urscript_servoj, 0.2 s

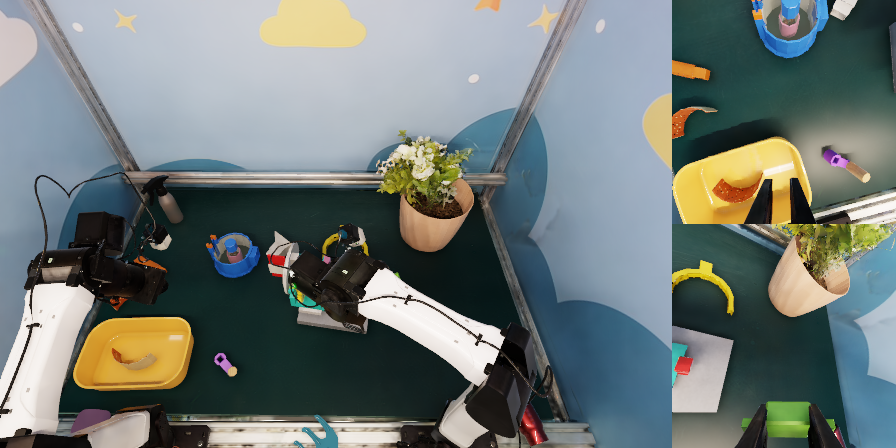R joints 56 90 88 -85 53 44, 271 -155 261, 67 -44 -60, -6 -84 54, 29. L joints 6 69 75 -73 9 19, 259 306 230, 40 -11 -91, -26 -96 0, 14. Camera -117 -63 898, 63 0 -77, 0 -100 0
servoj([0.9689, 1.5761, 1.5432, -1.4899, 0.9207, 0.7704]) # right
rq_move(178) # right
servoj([0.1018, 1.1987, 1.3012, -1.2663, 0.1626, 0.3295]) # left
rq_move(219) # left

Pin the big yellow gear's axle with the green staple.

servoj([1.0573, 1.5979, 1.5659, -1.3791, 1.0405, 0.9022]) # right
rq_move(255) # right
rq_move(218) # left
